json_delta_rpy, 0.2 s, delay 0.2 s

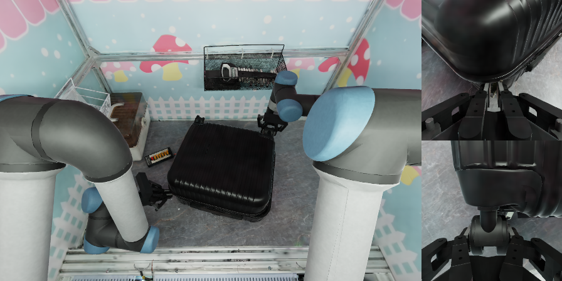R 697 -234 171, -3 2 -100, 30 95 1, 42. L 421 221 111, 34 -65 -68, -88 -47 0, 10. Camera 82 46 880, 63 -1 -78, -2 -100 -1

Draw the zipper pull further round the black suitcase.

{"right": {"grip": 0.02}, "left": {"position": {"x": -8.1, "y": -11.6, "z": -0.3}, "rotation": {"roll": 3.5, "pitch": 2.7, "yaw": 6.8}}}
